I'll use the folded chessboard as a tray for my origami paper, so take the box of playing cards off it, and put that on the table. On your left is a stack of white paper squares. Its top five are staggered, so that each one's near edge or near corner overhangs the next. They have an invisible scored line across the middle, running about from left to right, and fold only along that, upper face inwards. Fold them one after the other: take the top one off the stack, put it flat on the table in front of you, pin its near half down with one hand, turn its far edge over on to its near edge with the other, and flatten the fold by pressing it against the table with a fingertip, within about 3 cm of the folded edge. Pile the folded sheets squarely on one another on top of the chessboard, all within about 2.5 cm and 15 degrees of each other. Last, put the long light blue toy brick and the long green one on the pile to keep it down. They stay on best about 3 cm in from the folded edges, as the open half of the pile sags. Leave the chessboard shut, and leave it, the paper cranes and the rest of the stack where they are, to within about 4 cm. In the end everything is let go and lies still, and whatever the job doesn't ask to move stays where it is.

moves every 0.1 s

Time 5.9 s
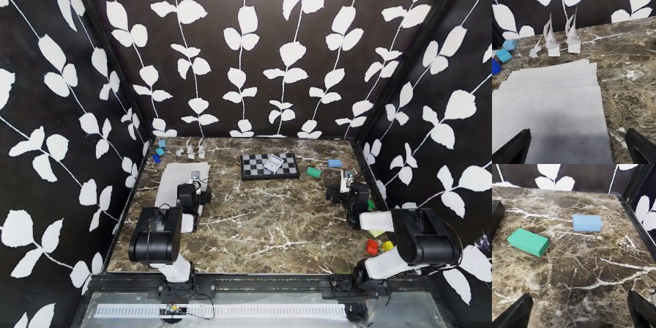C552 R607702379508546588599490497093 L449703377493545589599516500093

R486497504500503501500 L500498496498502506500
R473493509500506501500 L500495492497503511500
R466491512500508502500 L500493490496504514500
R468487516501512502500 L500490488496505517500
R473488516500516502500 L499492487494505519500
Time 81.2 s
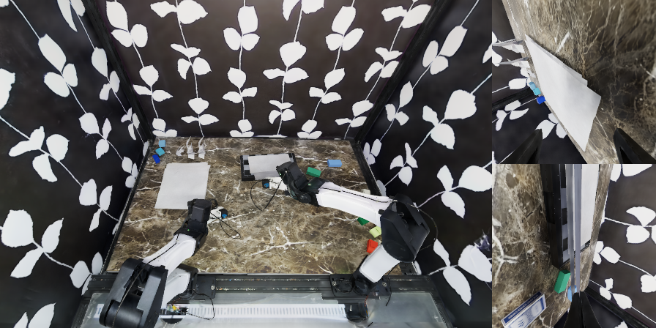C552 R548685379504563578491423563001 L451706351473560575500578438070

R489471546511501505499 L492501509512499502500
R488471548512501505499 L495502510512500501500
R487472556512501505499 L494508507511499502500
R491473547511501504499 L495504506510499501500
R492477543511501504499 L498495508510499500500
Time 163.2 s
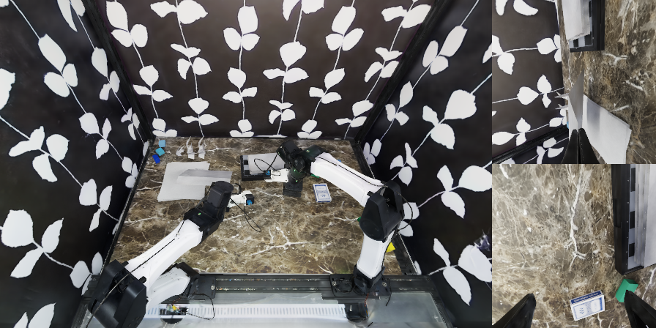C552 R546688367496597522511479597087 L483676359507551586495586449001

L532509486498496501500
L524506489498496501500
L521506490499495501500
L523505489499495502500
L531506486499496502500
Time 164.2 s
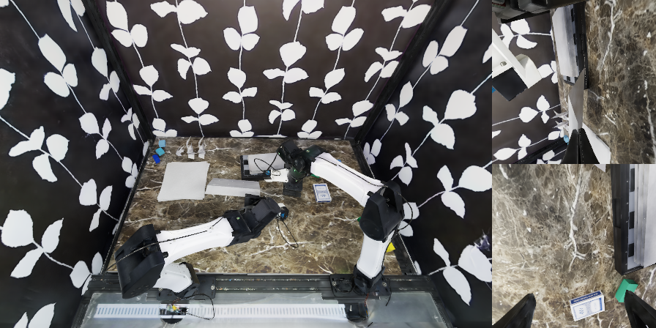C552 R546688367495597522511478597087 L514678347511553584494585448001

L522507489499496503500
L523508488499496503500
L531508486500497503500
L524509488500498503500
L522510488500497504500
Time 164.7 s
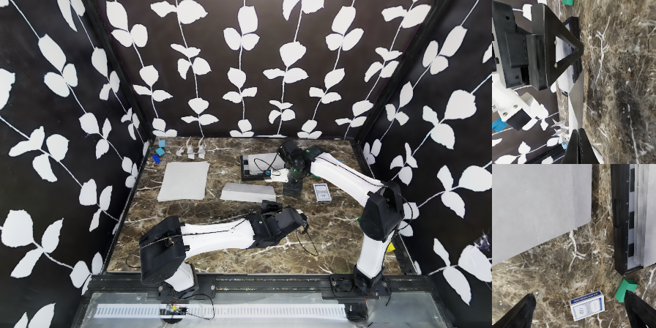C552 R546688367495597522511478597087 L527678342512553584494585447001

L523511488500497504500
L531511486500497504500
L522512488499498505500
L517519487499498505500
L514525485498497506500
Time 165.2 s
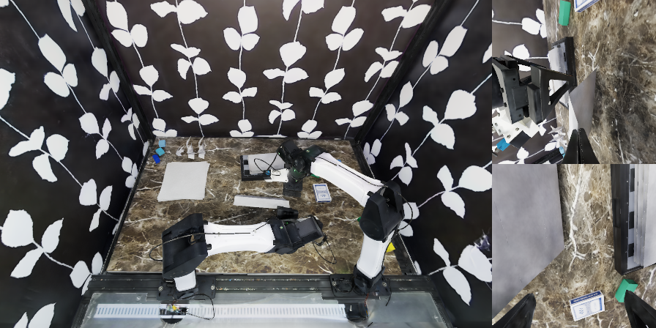C552 R546688367495597522511478597087 L539679337513554583495584446001

L517530483498498506500
L516537480497498506500
L509541480497498505500
L506545481496497505500
L502534487497497505500
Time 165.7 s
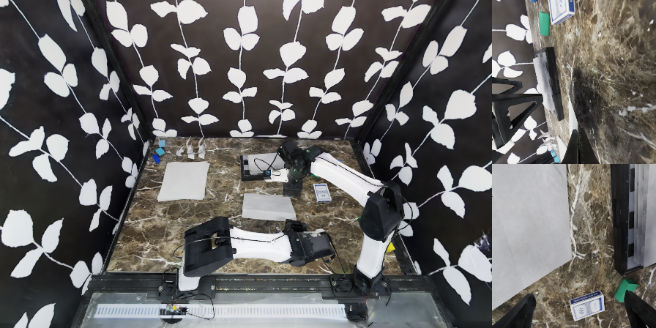C552 R546688367495597522511478597087 L547690330512558580493581442001

L500537488498498504500
L500540487498498503500
L499539488498499503500
R495515499493500500500 L495548488498499505500
R490529497486500499500 L491552489499499505500
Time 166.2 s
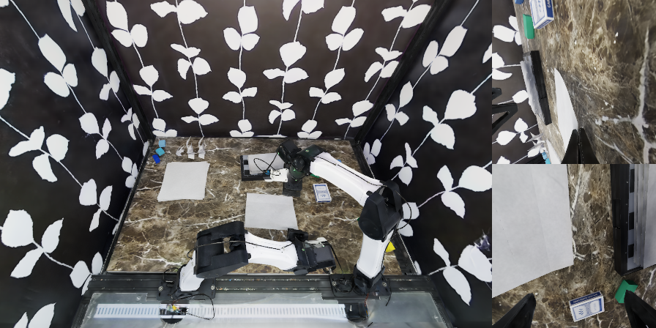C552 R545689368496598521511480597087 L549702325511560579494580440001

R491527496486500499500 L491542492499499505500
R491533490482500498500 L491531495500499505522
R491532487479500499500 L492518498500499504522
R488535488477500499500 L490516489500499504516
R489540485475500499500 L488518480500500505500
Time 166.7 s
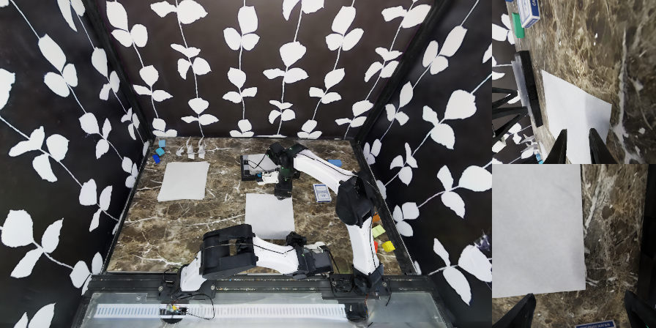C552 R540704370498600501511499599087 L550707322512561578496579439022

R494534482479500499500 L477515480500500507500
R497525482483500499500 L465511486501499508500
R500513484489500500500 L452509504501498508493
R500508488493500501500 L449503518502498506493
R501507489494500501500 L452499527502498503500
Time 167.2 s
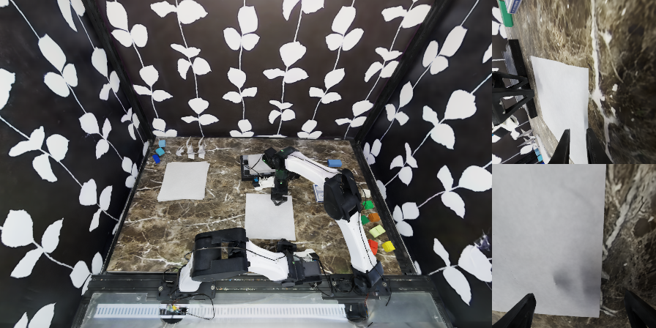C552 R538713368499599489511511599087 L538710319509562578493578438016

R502507490495500500500 L467500524502500503500
R502510490495500500500 L470502522501501503494
R503513489495500499500 L469504521501503503494
R503515489495500499500 L461505524500502504500
R503514489495500499500 L469504520500502504500
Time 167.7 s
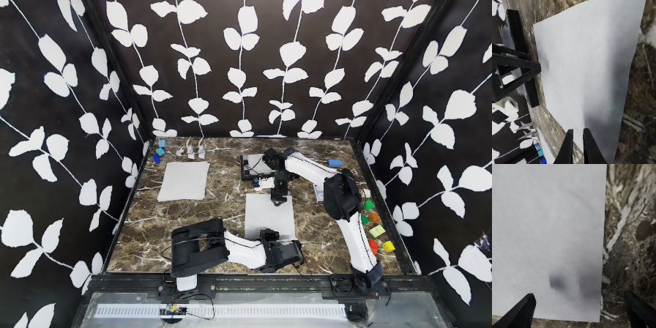C552 R538714368498599489511511599087 L525709329507561579495579439010

R503511490495500499500 L473504519500503503500
R503509489495500499500 L471506519500504503500
R503507489495500499500 L465508521500503503500
R503507489495500499500 L473506517500503503500
R503507489494500499500 L485507511500504502491
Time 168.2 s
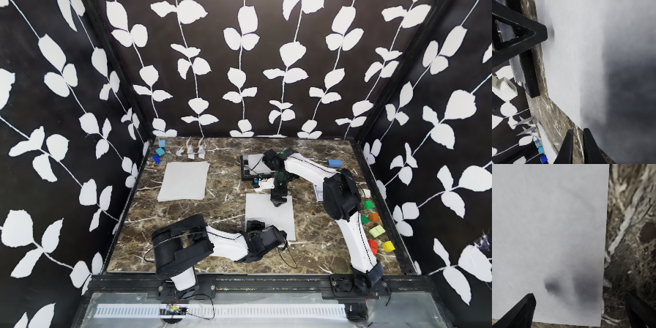C552 R538715367498599488511512599087 L514710338507561579495579439006

R503506490495500499500 L490511507500504502491
R502504492496500499500 L491516505499503503500
R502501494 L491519503499502503500
R502500495 L494521501499502504500
R502500495 L493524499499502505500
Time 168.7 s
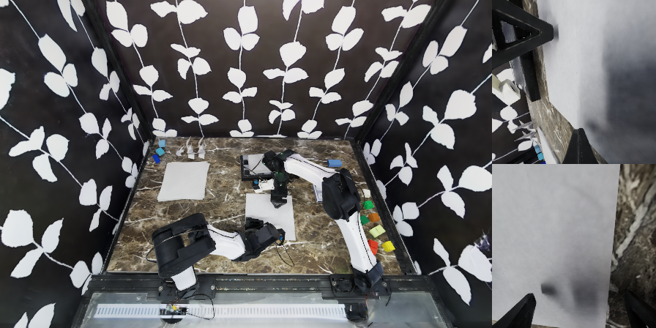C552 R538716367498599486511514598087 L514712340510560580495580440000

R502500495 L492522498498501505500
R502500495 L491520496498501504500
R502500495 L491519494498501504500
R502500495 L490520493498501505500
R502500495 L489522491498501505500
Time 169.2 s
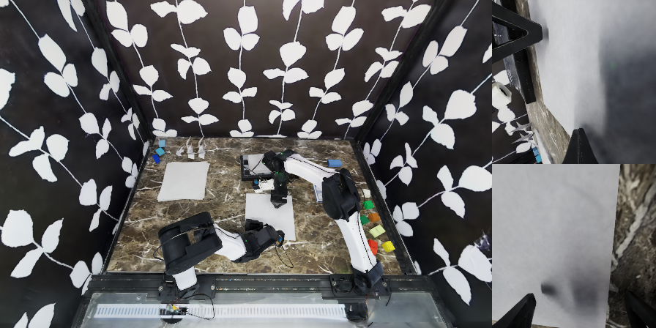C552 R538716367498599486511514598087 L514715340511560580495580441000

R502500495 L490519492498500505500
R502500495 L490517493498500505500
R502501496 L491514494499500504500
R501501497 L490513495499500504500
L490513495499499504500
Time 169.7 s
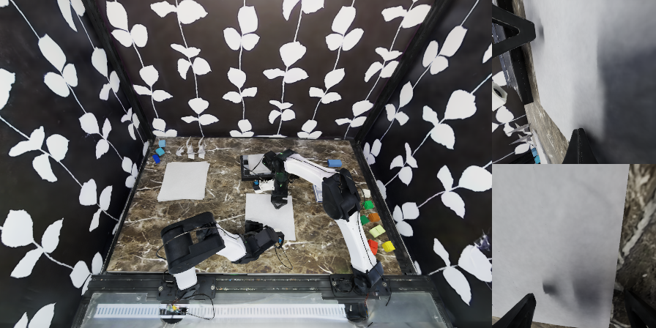C552 R539716365499599484511516598087 L513717339511560579494580440000

L489513495498499505500
L490511496499499505500
L491508496499500504500
L492508496498500504500
L494508496497501504500
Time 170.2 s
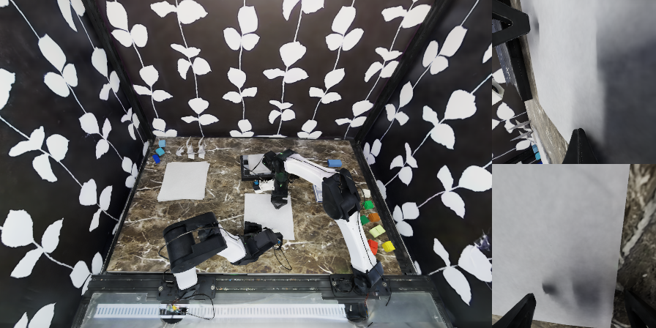C552 R539716365499599484511516598087 L512717339509559580494581442000

L495508496497501503500
L496507496497501503500
L496507497497501503500
L497506497497501503500
L497506497497501503500
R497501495500497500500 L497506497497501503500
R493501490500494500500 L497506497497501503500
R491501486500492500500 L497506497497501503500
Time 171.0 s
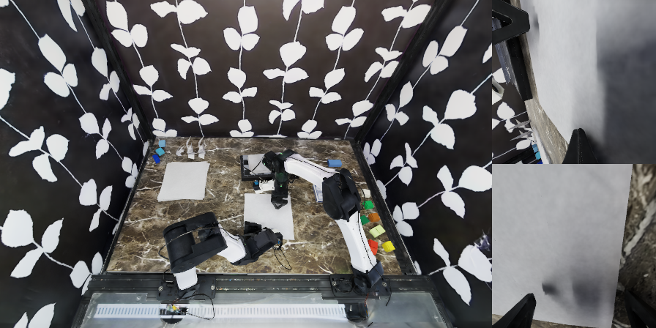C552 R539716365499599484510516598087 L512717339509559581494581442000

R488501483500490500500 L497506496497501503500
R488497485500492500500 L498506496497501502500
R490494489500494501500 L497506497497501502500
R491487489500496502500 L497506497497501502500
R492480489500497502500 L498506497497501502500
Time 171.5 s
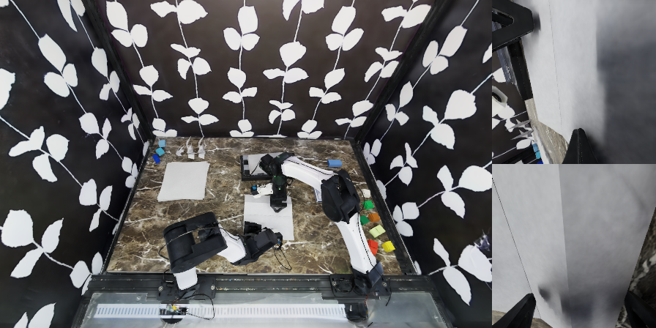C552 R537716361502599483505517598087 L512717339508558581494581442000

R493471488501497502500 L498506496497502502500
R493462488502498503500 L498506496497502502500
R492455490504499504500 L498506496497502502500
R491450487505499505500 L499506496497502502500
R490452486507499505488 L499506496497502502500
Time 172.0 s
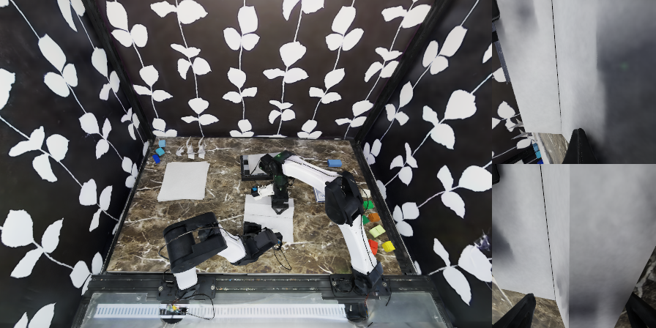C552 R538709355504598480504519598085 L511717339508558581494581442000

R490456486508499504488 L499506496497502502500
R492462492511500504463 L499506496497502502500
R493466499514500504470 L499506496497502502500
R495471504513501504463 L498506496497502502500
R493473509513501504478 L498506497497502502500
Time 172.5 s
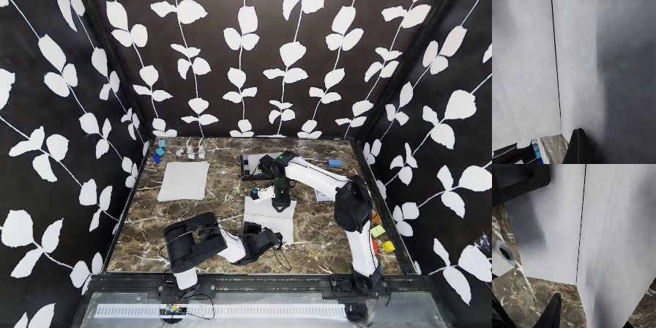C552 R537701348504599483502517599031 L511717339508558581494581442000

R492475511515501504478 L498506497497501502500
R493475511518500504489 L499506496497502502500
R492474502518500504494 L499506496497502502500
R490472497518500505500 L499506496497502502500
R489476493517500506500 L498506497497502502500
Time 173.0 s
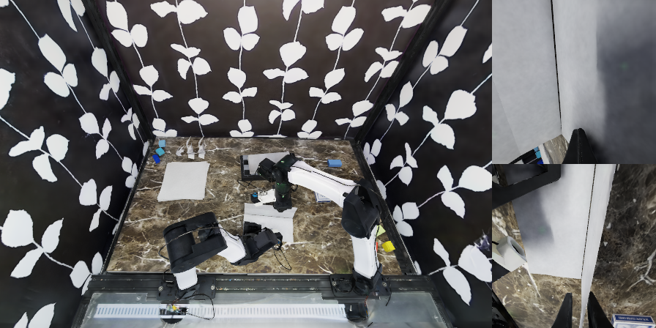C552 R538698345507599490502510599015 L511717339508558581494581442000

R489480492515501506500 L498506497497502502500
R489483500514501507493 L499500496497502502500
R488483509514502507493 L501494495497502502500
R488484514513502507488 L501487495497502502500
R488483515513501507493 L502481496497501501500
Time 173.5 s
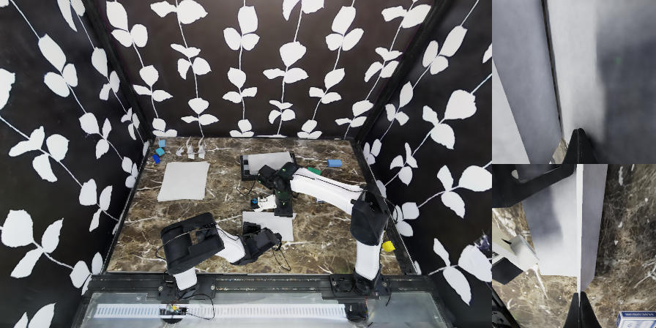C552 R537698339507600496502504600001 L510717338507561579491579440000

R489485512512500507500 L490479498
R490488511512500506500 L478477501
R490490511512500507500 L469475503503500496500
R488491512513500507499 L465474506504500496500
R488490513513500507499 L468473507505501495500
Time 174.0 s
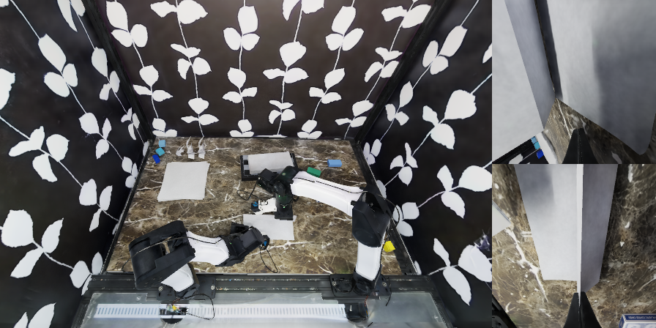C552 R538700338507600497502503600001 L496715335505565576489576436000

R486489514514501507499 L470472508505502495500
R486488513517501508499 L469474510500500495500
R487488510520500507499 L468476511495498495500
R486487508522500508499 L467479512491497495500
R484485509523500508499 L467482509489497496500
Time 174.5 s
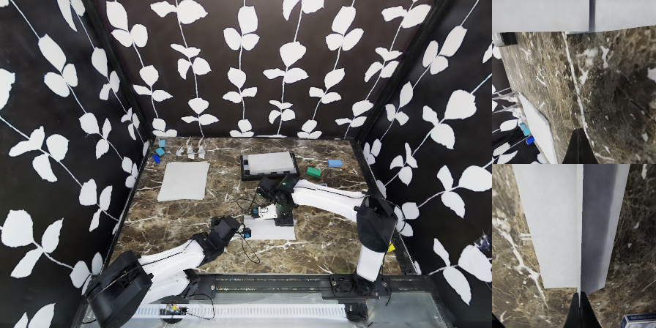C552 R539703335509600504500496600001 L480710337502570572497572431000

R484485511524501508499 L469480509488498496500
R484485512524502508499 L471476511489499495500
R484489510528502509499 L490476516488499494500
R483492507533502509499 L509479518486499493500
R483495505536502509499 L524481521484498493500
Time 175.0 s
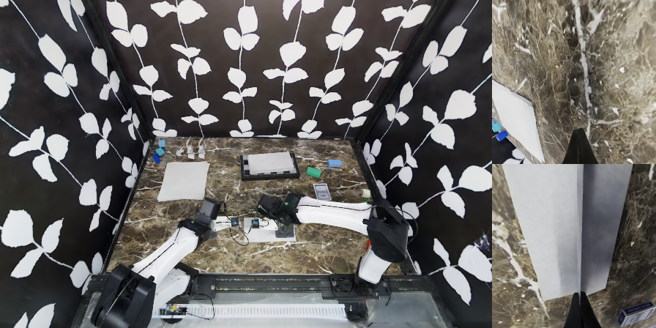C552 R539707330508596527497474596001 L468709339497587549507549413000

R482496504537502509499 L524483523484493492500
R483495509533503509499 L532483518490492493500
R485495511529503509499 L541486513494493494500
R488496512525503507499 L547489508497494495500
R490495511519503507499 L534488509501494495500
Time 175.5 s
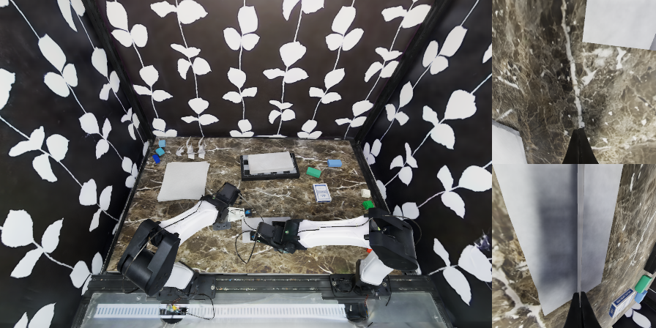C552 R537710328506583555497445583001 L481710340497596529513530405000

R490498508517502506499 L534487513502493495500
R490501506516502506499 L538486514502492495500
R489505503518501506499 L548487516501493495500
R489503502513501506499 L538486515503494495500
R490502502508501506499 L535487514502494495500
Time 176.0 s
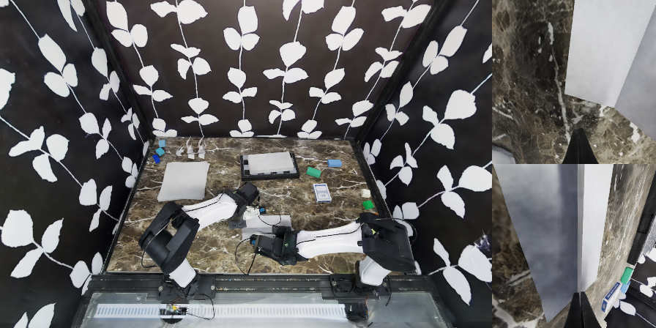C552 R537711329505572569497431572001 L493712341496597523517524404000

R491501502503501505499 L534488512502494495500
R491501501501501505499 L538489513501495495500
R491500501500501505499 L537488511502496494500
R491500500500500505499 L531487511502496494500
R491500500500500505499 L522486512503497495500
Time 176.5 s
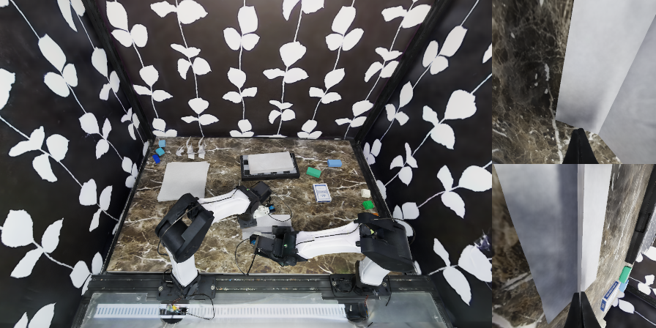C552 R537711329505570571498429570001 L503713341496598518523518404000

R491500500500500505499 L517490512503498497500
R492500500500500504499 L514493511502499498500
R492500499499500504499 L514495511
R493500499499500504499 L514495511502500498500
R493500499499500504499 L514494512503500498500
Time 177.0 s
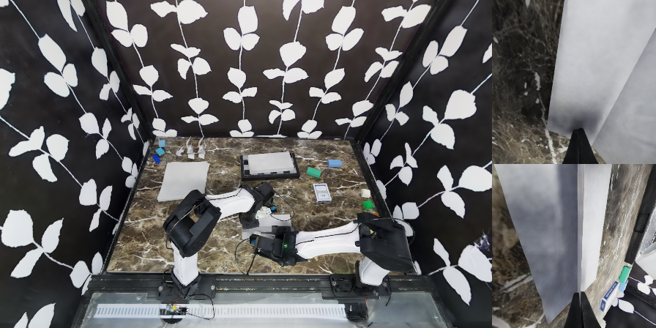C552 R537711329505570571498429570001 L504716340493599513524515404000

R493500499499500504499 L515494512503500498500
R493500499499500504499 L514494512503501498500
R493500499499500504499 L513491512504501497500
R493500499499500504499 L513490512504501497500
R493500499499500504499 L513490512505501496500
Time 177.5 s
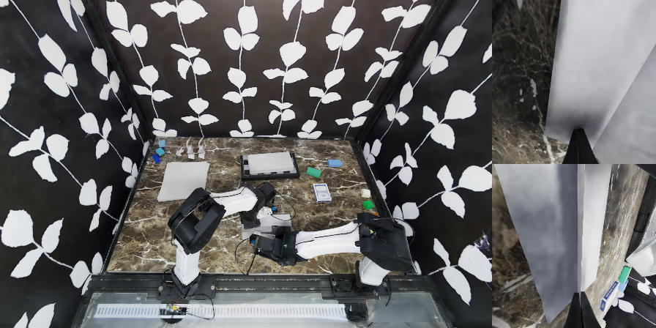C552 R537711329505570571498429570001 L505717340490599511524513404000

R493500499499500504499 L513490512505501496500
R493500499499500504499 L512490512505501496500
R493500499499500504499 L512490512505501496500
R493500499499500504499 L511491511505501496500
R493500499499500504499 L508493509504500497500
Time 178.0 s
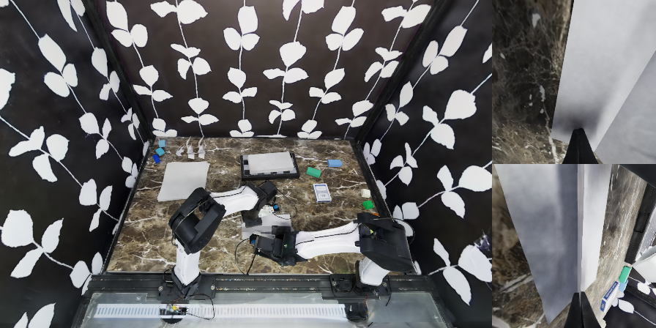C552 R537711329505570571498429570001 L507716342493599513524514404000

R493500499499500504499 L505495506503500498500
R493500499499500504499 L503496504
R493500499499500504499 L501497503
R493500499499500504499 L500498502
R493500499499500504499
R493500499499500504499
R493500499499500504499
R493500499499500504499
R493500499499500504499
R493500499499500504499 L500504501499500501500
R493500499499500504499 L500508501498500501500
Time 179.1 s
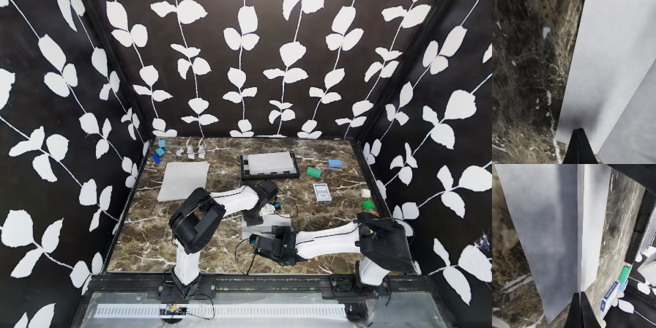C552 R537711329505570571498429570001 L508715343494599514524515404000

R493500499499500504499 L500511501497501502500
R493500499499500504499 L499512500497501503500
R493500499499500504499 L498514499496501503500
R493500499499500504499 L498514499496500503500
R493500499499500504499 L498515499496500503500
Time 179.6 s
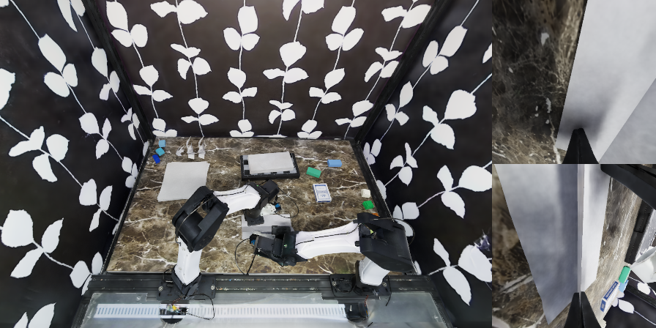C552 R537711329505570571498428570001 L509717344493599513524515404000

R493500499499500504499 L497517499496500504500
R493500499499500504499 L496516499496500504500
R493500499499500504499 L496515498496500503500
R493500499499500504499 L495515497496500503500
R493500498499500504499 L495515496496500503500
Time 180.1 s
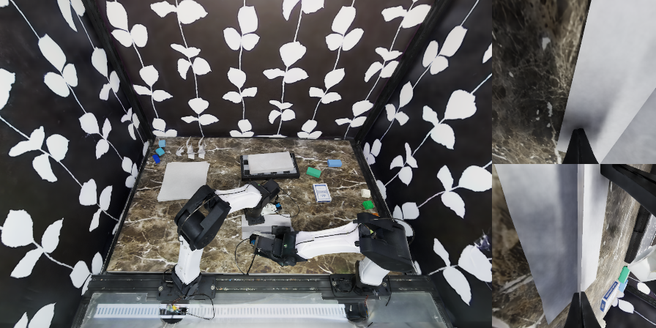C552 R537711329505570572498428570001 L509717344492599512524514404000

R493500499499500504499 L495515497497500503500
R493500499499500504499 L495515497497500503500
R493500499499500504499 L495515497497500503500
R493500498499500504499 L494515496496500503500
R493500498499500504499 L494515496496500503500
R493500498499500504499 L494503496496500503500
R493500499499500504499 L494491496497500503500
R493500499499500504499 L483483498499500502500
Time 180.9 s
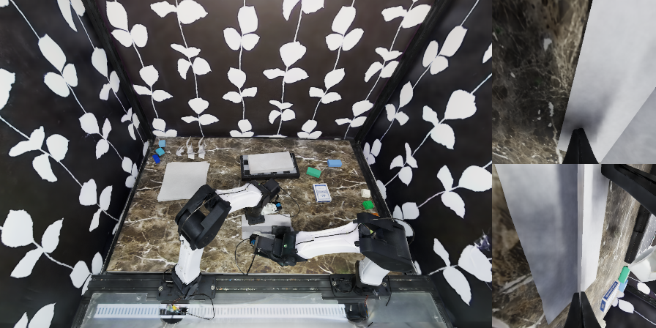C552 R537711329505570572498428570001 L509717345492599512523514404000

R493500498499500504499 L471476498501500502500
R493500498499500504499 L459474498503500502500
R494500498499500504499 L451476497505500501500
R494500498499500504499 L449482497505501502500
R494500498499500504499 L460490497504502503500
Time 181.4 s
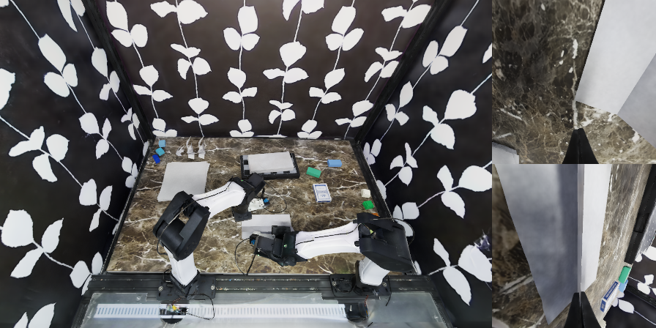C552 R537711329505570572498428570001 L496709345492598516526517405000

R502488501500500504499 L464490500505502502500
R511476504500500503499 L464490501506503501500
R520464506501500503499 L456487500507502501500
R519464508 L465488501506502501500
R524459515506500498499 L470489501505503501524
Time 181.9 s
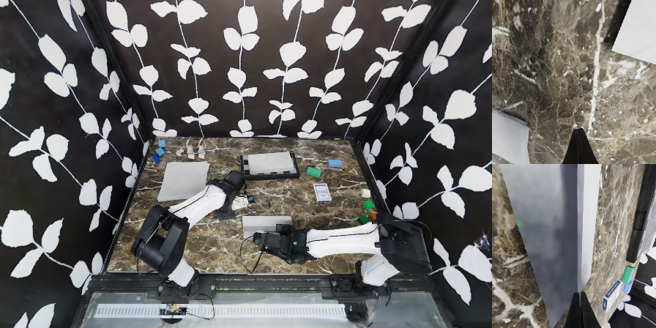C552 R539706328500573568502432573001 L481704346491597523526525407003

R527457519508500496499 L471491499503503501524
R533452522509499495499 L465491497502502501517
R526459519509500495499 L475492496502502501500
R522460525510499494499 L479492496501503501535
R520462531510499493499 L478493494499504501535
